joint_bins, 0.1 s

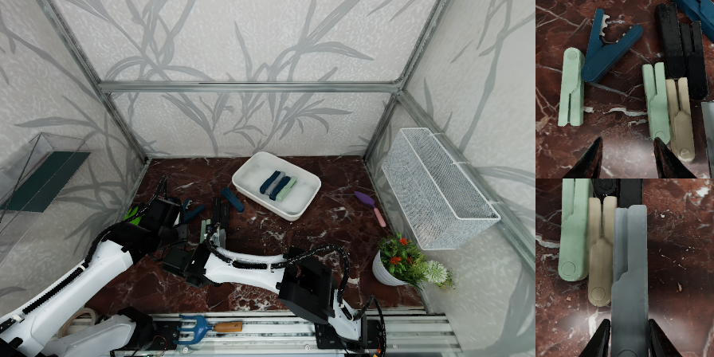R joints 74 122 100 -57 28 65, 201 100 77, 48 1 -88, 10 -99 4, 31. L joints -22 67 49 -45 -11 -21, 268 232 125, 48 2 -87, 3 -100 0, 46. Camera -47 -60 795, 64 0 -77, -1 -100 0

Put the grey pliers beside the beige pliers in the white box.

128 129 129 126 128 129 56 128 128 128 128 128 129 122
